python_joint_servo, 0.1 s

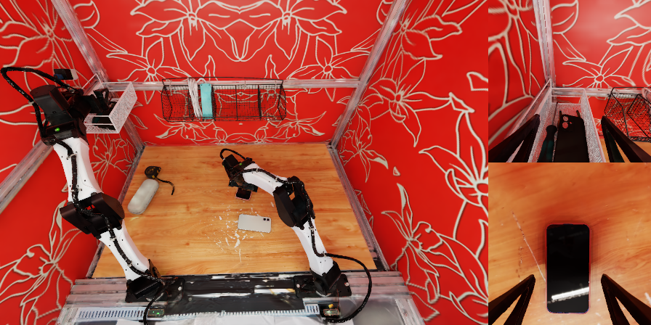R joints 39 133 110 -53 20 52, 431 -34 41, 40 -13 -91, -28 -96 1, 93. L joints 28 119 140 -24 27 2, 541 511 484, 100 2 -2, 2 -100 0, 86. Camera -131 -14 866, 65 -1 -76, -2 -100 0
right.servo_j([0.679, 2.324, 1.919, -0.920, 0.347, 0.903])
right.gripper.move(0.093)
left.servo_j([0.489, 2.077, 2.451, -0.415, 0.464, 0.027])
left.gripper.move(0.086)

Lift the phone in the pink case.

right.servo_j([0.659, 2.357, 1.926, -0.889, 0.329, 0.889])
left.servo_j([0.480, 1.936, 2.382, -0.487, 0.453, 0.029])
